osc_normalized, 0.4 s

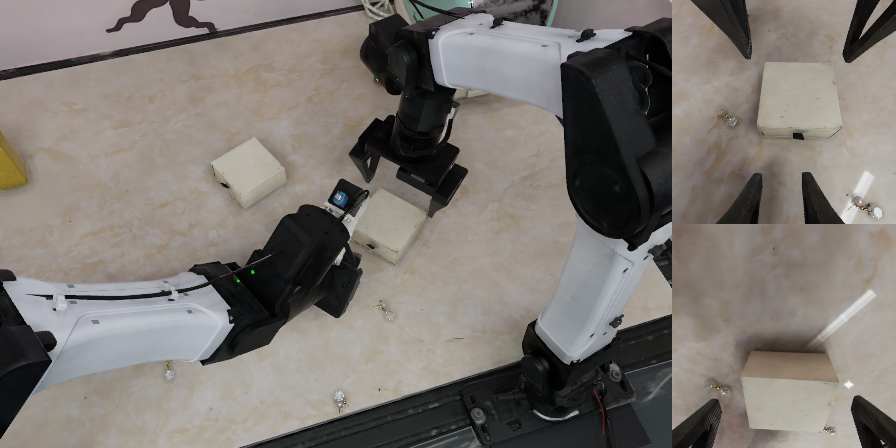R 296 -221 66, -2 9 -100, -76 -65 -4, 94. L 229 -117 55, 49 -58 -65, -77 -64 -1, 31. Camera -107 -4 700, 50 -16 -85, -29 -96 0

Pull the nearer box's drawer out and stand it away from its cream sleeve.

[-0.011, 0.016, -0.005, 0.028, 0.047, -0.023, -1.00, -0.016, -0.041, -0.004, 0.002, 0.000, -0.016, 0.34]
